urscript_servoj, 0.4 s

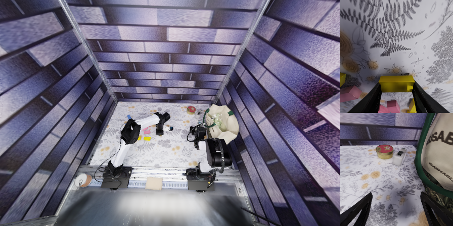R joints 3 88 19 42 11 1, 369 -327 79, 89 -17 -43, -16 -98 7, 94. L joints -41 133 107 -65 0 48, 334 16 20, -1 2 -100, -100 -2 1, 58. Camera -126 -69 894, 63 0 -78, 2 -100 2
servoj([0.0455, 1.5356, 0.3326, 0.7381, 0.1970, 0.0232]) # right
rq_move(0) # right
servoj([-0.7235, 2.3292, 1.8722, -1.1375, 0.0015, 0.8336]) # left
rq_move(97) # left

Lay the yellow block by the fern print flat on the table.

servoj([-0.7216, 2.3247, 1.8612, -1.1256, 0.0078, 0.8390]) # left
rq_move(116) # left
